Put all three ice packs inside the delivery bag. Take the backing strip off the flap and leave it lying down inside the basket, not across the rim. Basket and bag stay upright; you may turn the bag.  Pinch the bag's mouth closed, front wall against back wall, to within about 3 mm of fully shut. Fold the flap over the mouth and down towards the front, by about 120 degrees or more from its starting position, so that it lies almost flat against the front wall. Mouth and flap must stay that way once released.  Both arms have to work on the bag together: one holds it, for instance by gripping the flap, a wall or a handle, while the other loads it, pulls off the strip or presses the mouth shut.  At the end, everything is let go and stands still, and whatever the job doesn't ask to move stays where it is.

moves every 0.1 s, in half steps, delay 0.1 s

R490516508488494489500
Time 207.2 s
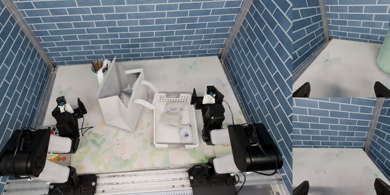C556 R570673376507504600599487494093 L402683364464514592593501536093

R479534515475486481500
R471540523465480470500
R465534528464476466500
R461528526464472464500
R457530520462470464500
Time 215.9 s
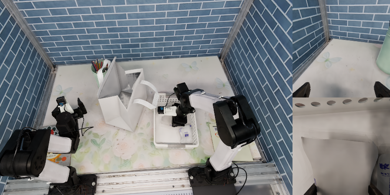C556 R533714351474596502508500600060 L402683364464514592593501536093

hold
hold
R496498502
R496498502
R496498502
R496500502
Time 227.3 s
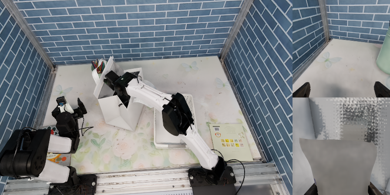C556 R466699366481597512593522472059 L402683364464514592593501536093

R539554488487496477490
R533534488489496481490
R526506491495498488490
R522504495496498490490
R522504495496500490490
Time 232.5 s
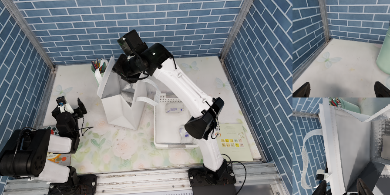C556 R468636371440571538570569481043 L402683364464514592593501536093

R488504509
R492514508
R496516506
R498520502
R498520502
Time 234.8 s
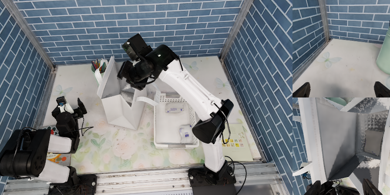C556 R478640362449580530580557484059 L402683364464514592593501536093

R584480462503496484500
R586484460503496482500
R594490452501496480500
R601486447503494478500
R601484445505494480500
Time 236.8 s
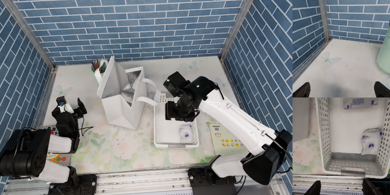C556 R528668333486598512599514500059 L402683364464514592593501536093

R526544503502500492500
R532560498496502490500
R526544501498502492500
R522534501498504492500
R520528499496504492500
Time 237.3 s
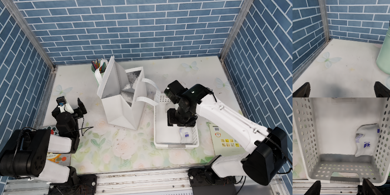C556 R532679331492599507600508500059 L402683364464514592593501536093

R522532493494504490500
R524532493492504490500
R522524493494504492500
R520518497496504494500
R518514497496502494500
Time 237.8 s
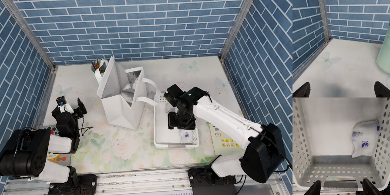C556 R534686330496600503600504499059 L402683364464514592593501536093

R516514497496502494500
R516514495496502494500
R518514495496502494500
R516510497498504494500
R514504499
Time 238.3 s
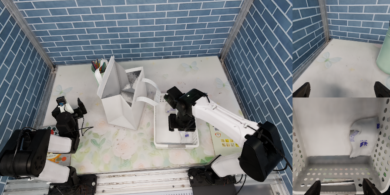C556 R535689329498600500600502498059 L402683364464514592593501536093

R512500501
R512498501
R512498499
R512498499
R512498499
R510498498
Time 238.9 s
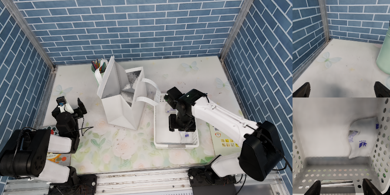C556 R536690329499600500600501498059 L402683364464514592593501536093

R506498496
R504498496
R502498496
R502498496
R500498498
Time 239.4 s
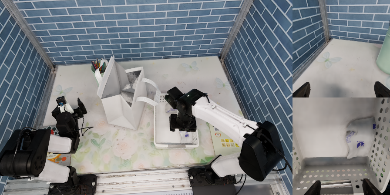C556 R537690329500600500600500497059 L402683364464514592593501536093

hold
hold
hold
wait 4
R496524498496498506500
R492552496493498512500
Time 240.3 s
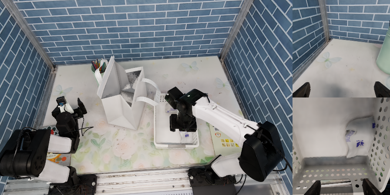C556 R537690329500600500600500497059 L402683364464514592593501536093

R495574486490500510500
R491576482490500510500
R486552491496500510500
R482546493498498508500
R482544491500496508500
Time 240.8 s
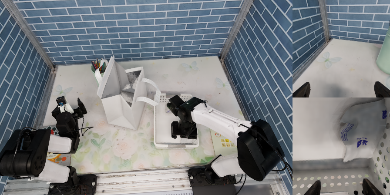C556 R539701324500600493600500495059 L402683364464514592593501536093

R484536493498496506500
R486536493498496504500
R484534501
R486538499
R488530499
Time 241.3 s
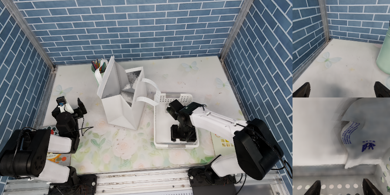C556 R539707322499600493600501496059 L402683364464514592593501536093

R488524499
R490520498498498504500
R492524494496498502500
R494524492494498500500
R494526492494498500500
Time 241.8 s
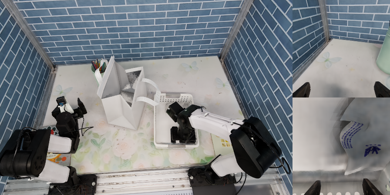C556 R539711322499600493600501496059 L402683364464514592593501536093

R494522492494498500500
R492516494
R492512498
R492510498
R492510498
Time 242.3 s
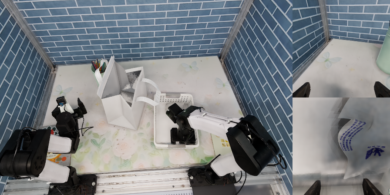C556 R540713321500600491600500496059 L402683364464514592593501536093

R492510496
R494508496
R494504498
hold
hold
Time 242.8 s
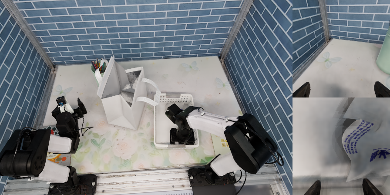C556 R539714321499600490600500497059 L402683364464514592593501536093

hold
R499500518506500500500
R498500534512502501500
R498500534512500499500
R492498540516502499500
R492496546518504499500
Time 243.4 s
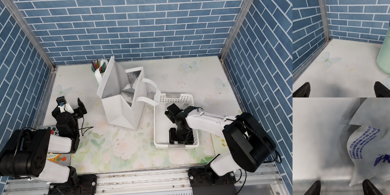C556 R538715322499600492600501497059 L402683364464514592593501536093

R492494544516502499500
R488492549518502499500
R484490551520502499500
R481490553522502501500
R484490551520502501500
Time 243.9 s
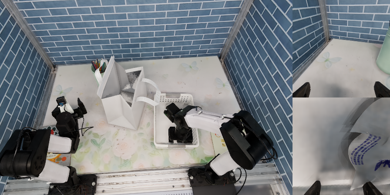C556 R538715324500600493600500496059 L402683364464514592593501536093

R480490547520500501500
R474490547518498501500
R470490545518496503500
R474490541516498503500
R482490535516500503500
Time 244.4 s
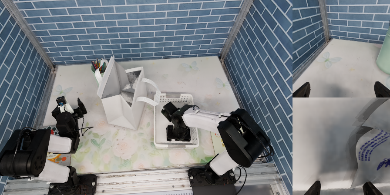C556 R535715327500600497600500497059 L402683364464514592593501536093

R488490533514500501500
R491490532514500501500
R491488532512500501500
R491488530512500501500
R493490526510502500500
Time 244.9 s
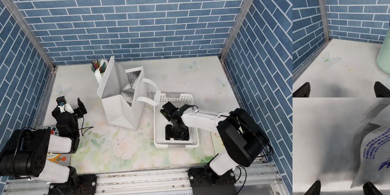C556 R534715328499600499600501497059 L402683364464514592593501536093

R499496516508502500500
R504498506
R504500502
R504500498
R504500496
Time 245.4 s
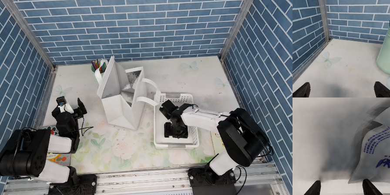C556 R533714331499600504600501497059 L402683364464514592593501536093

R502500496
R502500496
R502500496
R502500496
R500500496
R500500494
R500500496
R502500496
hold
R515478485500504492500
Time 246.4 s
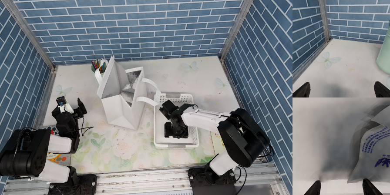C556 R533714331499600504600501497059 L402683364464514592593501536093

R529456473503508484500
R535418482515516481533
R534392492525522479533
R536392506529530475517
R542404510529536471500
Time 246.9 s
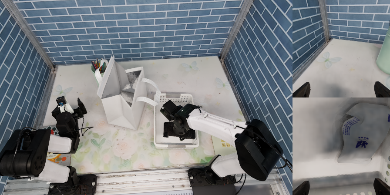C556 R536702329505599514599497490091 L402683364464514592593501536093

R544432508523534471500
R540448506519532473500
R528464505515522481500
R518474507511514488500
R512484505506508492500
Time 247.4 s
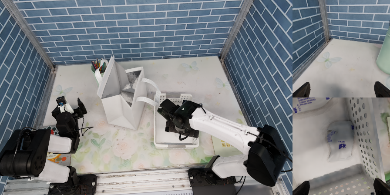C556 R540691331520595525595487473091 L402683364464514592593501536093

R508488504504504494500
R504488506
R502488506
R500490504
R500494502
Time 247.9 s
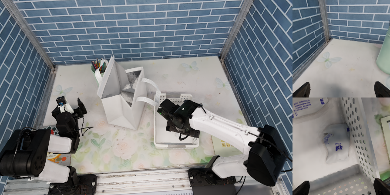C556 R542690331522594526594486470091 L402683364464514592593501536093

hold
hold
hold
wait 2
R495526518500494502500
R490550536500486506500
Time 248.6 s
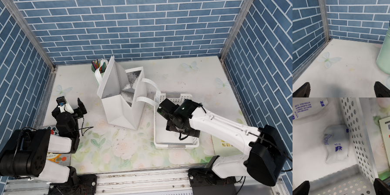C556 R542689331523594527594485470091 L402683364464514592593501536093

R488550533500486506500
R497560528498488504500
R497562522500490504500
R507570512496496502500
R516572503492500500500
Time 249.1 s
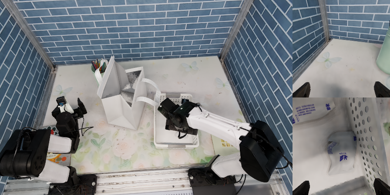C556 R542697336522593528596485474091 L402683364464514592593501536093

R510550502494500502500
R502530502
R492526510500496508500
R489534514502494508500
R495542512500496506500
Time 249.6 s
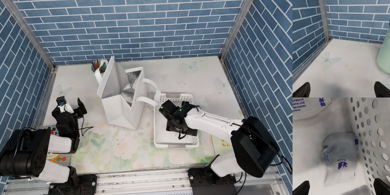C556 R543703338523593528595484474091 L402683364464514592593501536093

R500546508498496506500
R498544506496498508500
R494542504496498510500
R490538502496498510500
R492530500496496508500
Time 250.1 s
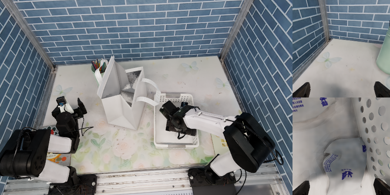C556 R543709340521594528596486474091 L402683364464514592593501536093

R488526499497496512500
R486524499499498518500
R486522495499498518500
R490520494499498518500
R494518494501500518500
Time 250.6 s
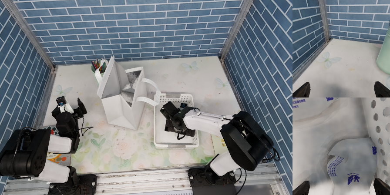C556 R542712340517595528596490474091 L402683364464514592593501536093

R496512496501500516500
R494508498501498514500
R494506498502498510500
R496506496500498508500
R496506496500498508460
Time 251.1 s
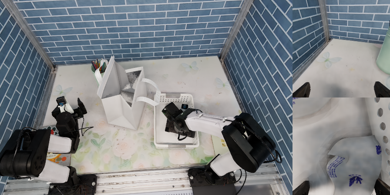C556 R542713340513595528596495473091 L402683364464514592593501536093

R496506496500498506460
R494504496500496508460
R492502498500498506460
R494502498500498504460
R494502500498498502460
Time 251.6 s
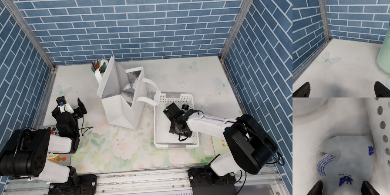C556 R542714340511595529596497474054 L402683364464514592593501536093

R496502500498498502460
hold
hold
hold
hold
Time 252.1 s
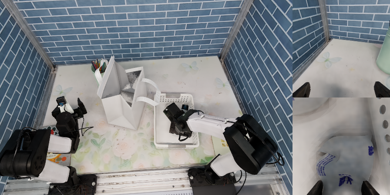C556 R542714339510595528597497475053 L402683364464514592593501536093

R506476490494500496490
R515450479488502489490
R509410484490502492490
R506382492494502494490
R502364502498506500490
R500362504500508502490
R496360508502510508490
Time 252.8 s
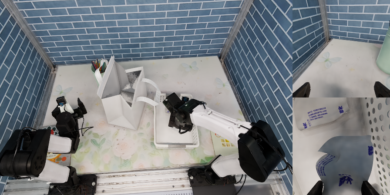C556 R538696341506596527597501475053 L402683364464514592593501536093

R491358514505514512490
R483358521509514520490
R473360529513514527490
R458368532515510531490
R444376537514506535490
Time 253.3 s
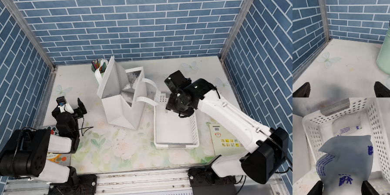C556 R531667348492593535594519472053 L402683364464514592593501536093

R426388543512502537490
R414396546510500539490
R400404545508496538490
R390408545508492540490
R392426537506490536490
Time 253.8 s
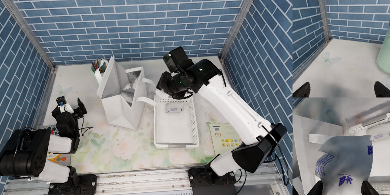C556 R515645358468585542586544476053 L402683364464514592593501536093

R400440533504492532490
R408448534505494528490
R429456529505496524490
R427460529507496524490
R421462528505494524490
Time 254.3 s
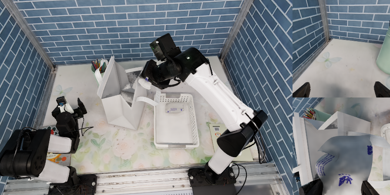C556 R498638364452578540579558481053 L402683364464514592593501536093

R410460532505494524490
R420464530505494520490
R435476525505496516490
R445482519505498512490
R451484518508498510490
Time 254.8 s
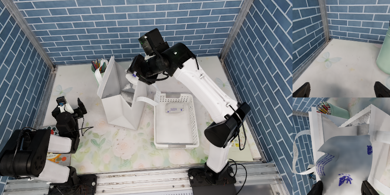C556 R485636368443574536575565485053 L402683364464514592593501536093

R453484518508500510490
R459484518508500510490
R465480518508500508490
R467478518508500508490
R469480517508502508490
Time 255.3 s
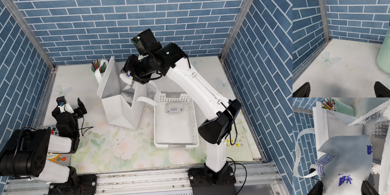C556 R479636369441573535573567487053 L402683364464514592593501536093

R471486513506502506490
R471488511506500506490
R475486513506502506490
R483486511506502506490
R488482509506502506490
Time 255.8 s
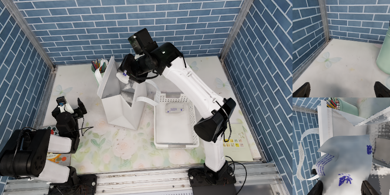C556 R475637370439572534573567488053 L402683364464514592593501536093

R488482509506502506490
R488482509506502506490
R490482510506504504490
R490484510506504504490
R494490508506502502490
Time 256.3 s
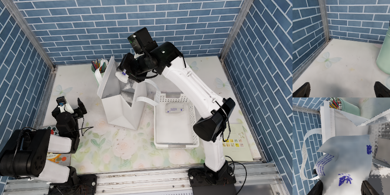C556 R474635371438571535572569488053 L402683364464514592593501536093

R498496506
R500500506
R502502504
hold
hold
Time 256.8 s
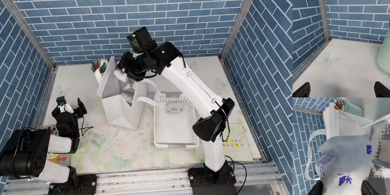C556 R474634371437569536571570489053 L402683364464514592593501536093

hold
hold
hold
R496508496486508505490
R490512496471516513490
R488520499461526514490
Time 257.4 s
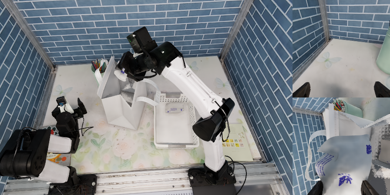C556 R474634372438569536570570486053 L402683364464514592593501536093

R488526505455534516490
R490548508460530504490
R492570508464526494490
R488584497475516481490
R485594485483508469490
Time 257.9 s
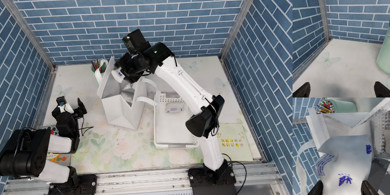C556 R470643375441573533563568462053 L402683364464514592593501536093

R491568480491504474490
R493564478493500474490
R497566482493502474490
R503558488493502478490
R498572490491500478490
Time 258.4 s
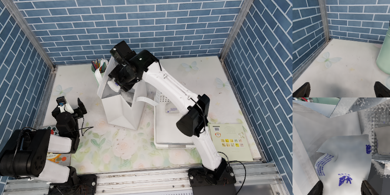C556 R464656372451582530571557459052 L402683364464514592593501536093

R493578484487498479490
R495558484489498485490
R501570484487496483490
R511576482485496483490
R513564485485496485490
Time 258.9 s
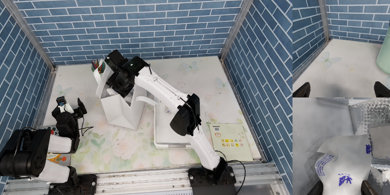C556 R462668371458587525576549458052 L402683364464514592593501536093

R511582482483494483490
R507592484483492483490
R509582482485492485490
R509598482485490483490
R507598482487488485490
